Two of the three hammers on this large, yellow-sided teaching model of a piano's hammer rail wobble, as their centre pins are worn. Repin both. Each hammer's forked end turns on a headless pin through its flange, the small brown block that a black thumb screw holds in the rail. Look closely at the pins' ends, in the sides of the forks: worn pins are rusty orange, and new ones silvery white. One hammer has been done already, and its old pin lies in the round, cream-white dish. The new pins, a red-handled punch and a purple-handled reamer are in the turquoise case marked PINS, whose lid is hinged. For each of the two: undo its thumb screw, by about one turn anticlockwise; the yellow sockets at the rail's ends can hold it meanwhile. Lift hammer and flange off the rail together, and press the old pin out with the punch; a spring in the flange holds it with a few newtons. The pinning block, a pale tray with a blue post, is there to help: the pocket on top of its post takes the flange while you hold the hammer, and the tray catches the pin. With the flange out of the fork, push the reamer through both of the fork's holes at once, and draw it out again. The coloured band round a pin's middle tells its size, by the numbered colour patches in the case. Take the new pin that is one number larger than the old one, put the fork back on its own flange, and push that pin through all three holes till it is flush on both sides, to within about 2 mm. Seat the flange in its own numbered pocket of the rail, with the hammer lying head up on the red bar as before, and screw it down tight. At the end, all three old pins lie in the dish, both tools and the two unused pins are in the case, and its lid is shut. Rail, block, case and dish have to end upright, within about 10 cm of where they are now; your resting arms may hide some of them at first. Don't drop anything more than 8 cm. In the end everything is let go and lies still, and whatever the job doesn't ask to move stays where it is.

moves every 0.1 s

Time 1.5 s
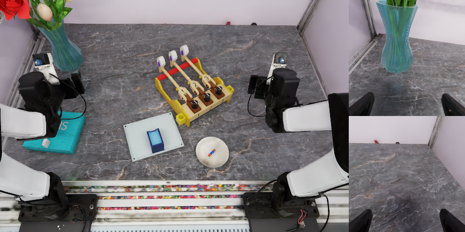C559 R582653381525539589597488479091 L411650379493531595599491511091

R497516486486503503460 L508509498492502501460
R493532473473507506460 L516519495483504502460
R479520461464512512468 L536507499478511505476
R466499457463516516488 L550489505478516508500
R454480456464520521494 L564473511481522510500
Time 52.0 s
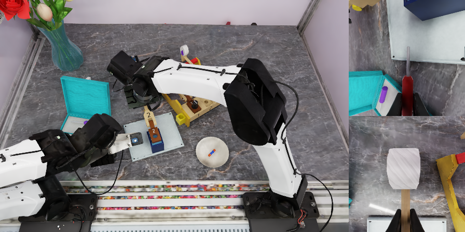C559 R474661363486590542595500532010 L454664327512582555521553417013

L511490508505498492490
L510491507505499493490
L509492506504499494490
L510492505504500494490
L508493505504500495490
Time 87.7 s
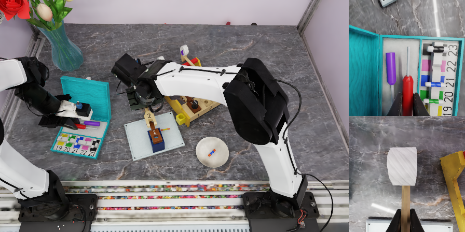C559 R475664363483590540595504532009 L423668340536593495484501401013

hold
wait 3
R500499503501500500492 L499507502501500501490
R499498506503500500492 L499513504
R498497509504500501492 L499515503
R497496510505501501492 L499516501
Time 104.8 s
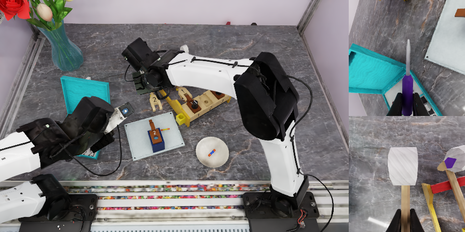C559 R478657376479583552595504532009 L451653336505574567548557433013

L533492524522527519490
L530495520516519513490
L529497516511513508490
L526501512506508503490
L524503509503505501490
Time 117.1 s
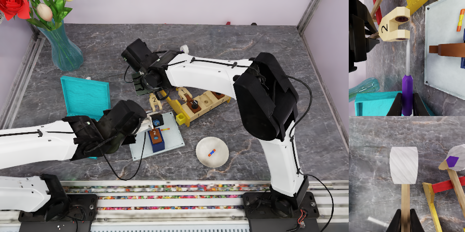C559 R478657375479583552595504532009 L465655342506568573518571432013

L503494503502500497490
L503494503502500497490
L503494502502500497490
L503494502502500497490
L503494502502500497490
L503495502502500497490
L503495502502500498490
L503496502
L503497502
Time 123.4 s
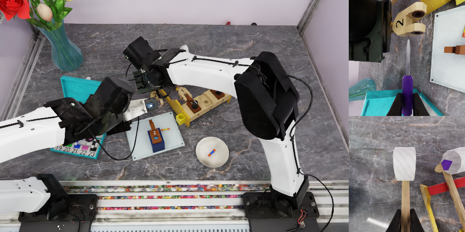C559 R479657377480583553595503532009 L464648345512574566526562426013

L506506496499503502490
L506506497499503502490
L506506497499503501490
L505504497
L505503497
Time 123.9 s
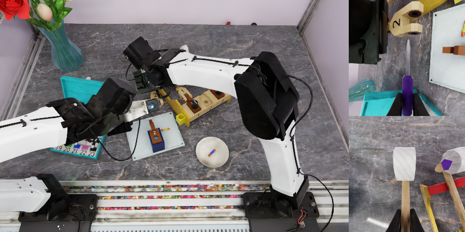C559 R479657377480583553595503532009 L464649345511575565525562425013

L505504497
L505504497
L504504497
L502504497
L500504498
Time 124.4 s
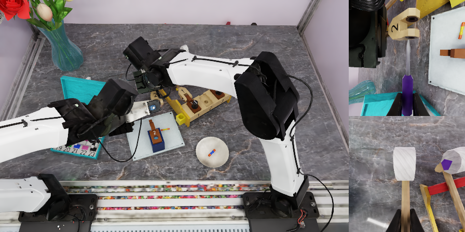C559 R479657377480583553595503532009 L466649345512575565524562425013

L500503498
L499504498
L499504498
L499503498
L499503499
hold
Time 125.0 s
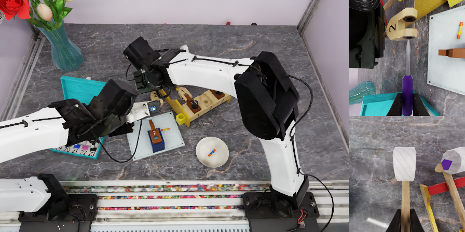C559 R479657377480583553595503532009 L466649344513575565523561425013

hold
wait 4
L500499500501499501490
hold
L499499501
L498498501
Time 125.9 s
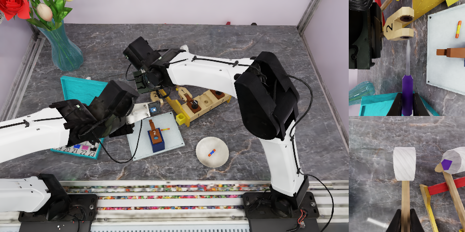C559 R479657377480583553595503532009 L466650344512575565522561424013

L498497501
L499497501502498501490
L499497500
L500497500
L500497500502499500490
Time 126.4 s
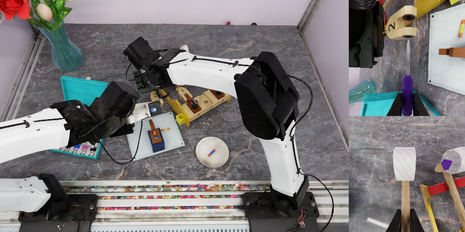C559 R479657377480583553595503532009 L465649344511574566523563426013

L501497500
L502498501
L503498501502500500490
L503498502
L505498502502500500490
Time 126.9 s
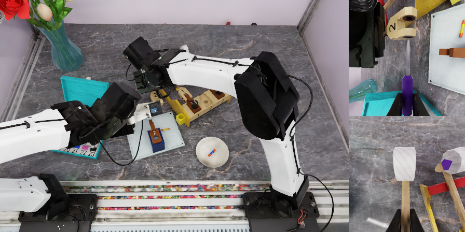C559 R479657377480583553595503532009 L466649344510573567522564427013

L505499503503500500490
L507498503
L506498502
L505498502
L504498502
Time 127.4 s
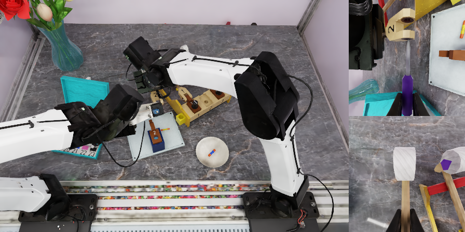C559 R479657377480583553595503532009 L466649344509573568521566428013

L504498502
L504498502
L504498502
L504498502
L504498502
L503498501
L503498501
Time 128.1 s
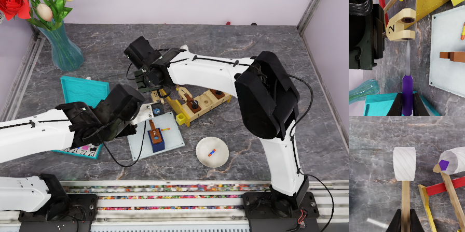C559 R480657377480583553595503531009 L467649345509572569522566428013

L502499500
L502499500
hold
L498502499
L498502499
L498502499
L499501499
L499502498
L499501499
L499501500
L500501501
L503501501501500501490
L504500502
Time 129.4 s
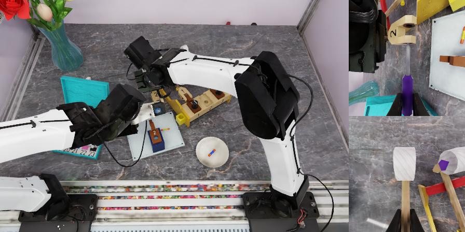C559 R480657377480583553595503531009 L468649345510571569522566428013

L505500503502500501490
L505498505503500501490
L506498505504500501490
L506498505504500501490
L505498504504500502490
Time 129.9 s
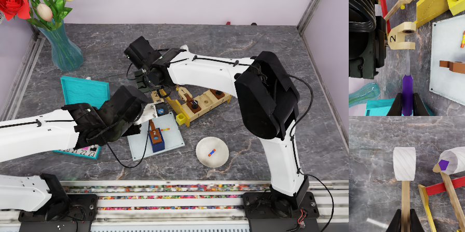C559 R480657377480583553595503531009 L470650346511570571522568430013

L505498504504500502490
L505498504504500502490
L504499504504500502490
L504499503504500502490
L504499503504500502490
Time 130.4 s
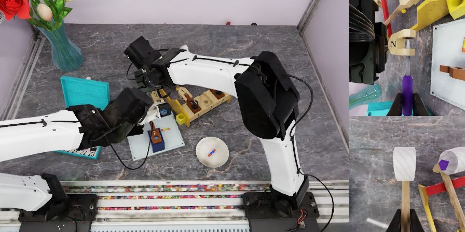C559 R480657377480583553595503531009 L472650346510568573521570432013

L503498503504499502490
L503498504504499502490
L504498504504499502490
L505498505505499502490
L506498505505499502490
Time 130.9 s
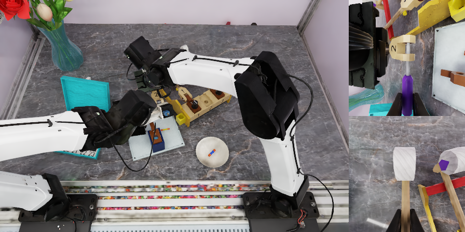C559 R480657377480583553595503531009 L473650347509565575520573434013

L506497505506499502490
L506497505506500502490
L506498504506500502490
L505499504505500503490
L504501502504500503490
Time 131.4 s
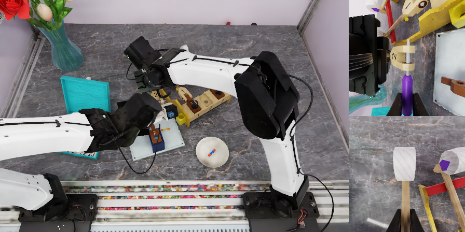C559 R480657377480583553595503531009 L476650347509562578519576437013

L502500502503500503490
L501500501502500503490
hold
hold
hold
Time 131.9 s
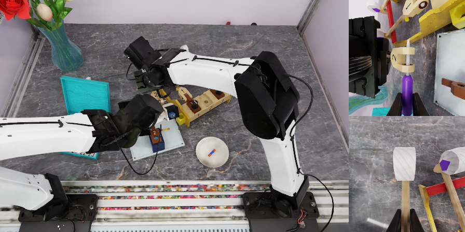C559 R480657377480583553595503531009 L476650348508561579519576438013

hold
hold
hold
hold
hold
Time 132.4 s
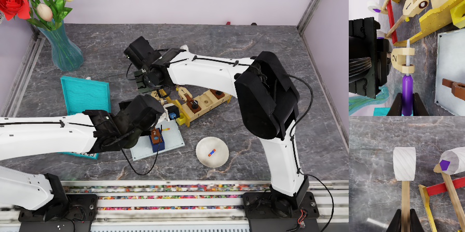C559 R480657377480583553595503531009 L476650348508560579518577439013

R501500500500501500507
hold
hold
hold
hold
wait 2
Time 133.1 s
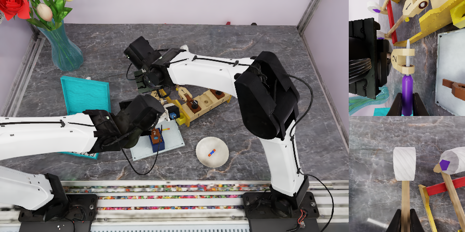C559 R480657377480583553595503531010 L476650348507560579517578439013

R501499500
R502499499499500499500
R502496499
R502493499498499498500
R502490499498499498500
R501487500
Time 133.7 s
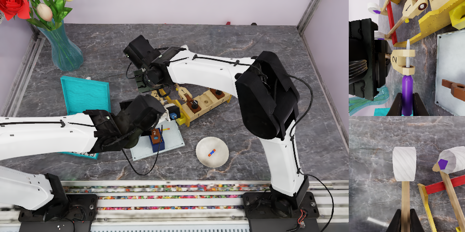C559 R480656377481583552595503531010 L477649348508560579517578439013

R501487500
R501487500498499499500
R501486500
R501486500
R501488501
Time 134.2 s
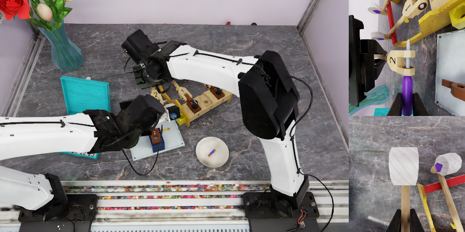C559 R480652377481584551595502531010 L477649348508560579517578439013

R500488502
R499491502
R500494502
R500497501
R500498502
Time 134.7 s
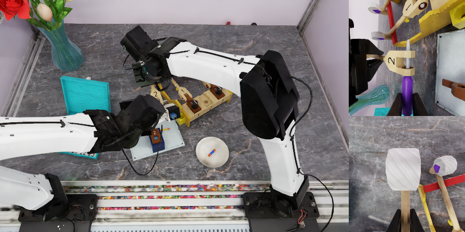C559 R480650377482584551595502531010 L477649348508560579517578439013

R500498502
R500497502
R500498501
R499498501
R499498501
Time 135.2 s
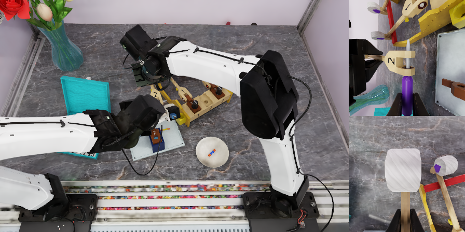C559 R479650377481584550595502531010 L477650348507561579517578439013

hold
hold
hold
hold
R500500501501500501490 L498501500499500499490
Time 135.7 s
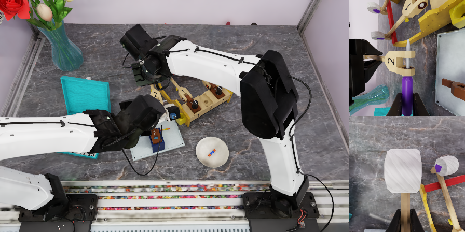C559 R479650377481585550595503532010 L477650348507561579517578439013

L497502499498499500490
L495502498497499500490
L493503496496499500490
L492503495496499500490
R502501500 L491503494495499500490
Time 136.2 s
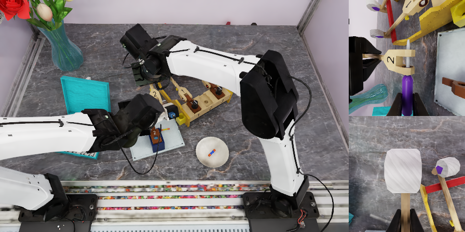C559 R479650377480584550595504532009 L476650347507562578519576438013

R502500500 L491503493494500500490
R502499500 L490502493494500499490
R502498500 L490502493494500499490
R502498501 L490502493494501499490
R501497501 L491502494493501499490
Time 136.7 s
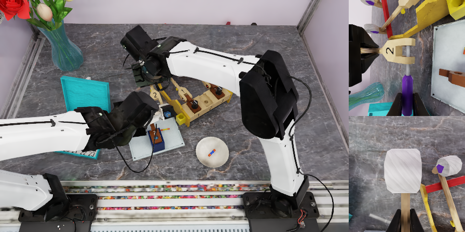C559 R479651377480584550595503532009 L473650346508567574520572433013

R501497501 L491501493493501498490
R501497501 L490502492493501498490
R501497501 L489502491492501499490
R501497501 L488502491492501499490
R501497500 L488502491491502499490
